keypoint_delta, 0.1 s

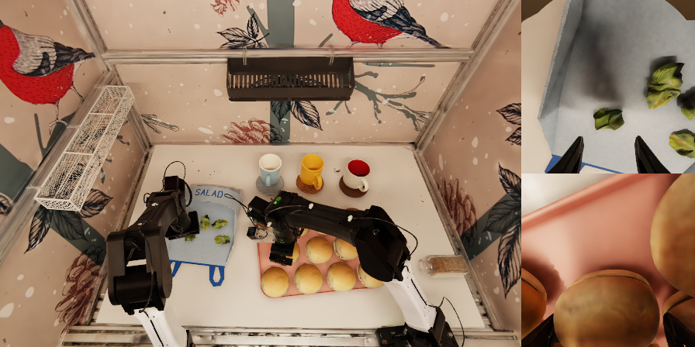R 72 855 362, 14 99 0, 25 -4 97, 92. L -251 852 415, -1 99 11, 97 -1 24, 49. Camera 897, -1 79 61, 100 1 0

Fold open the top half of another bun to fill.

R500505500491500496500501503 L499513503496500497504500499
